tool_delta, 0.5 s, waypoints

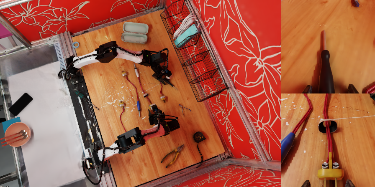R 83 1373 259, -32 51 80, 93 1 37, 42. L 180 1387 461, 58 58 -58, -69 -3 -72, 43. Camera 1400, 1 97 26, 100 -1 0

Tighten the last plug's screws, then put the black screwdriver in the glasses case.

R498503502500500502482 L500496497507498496489
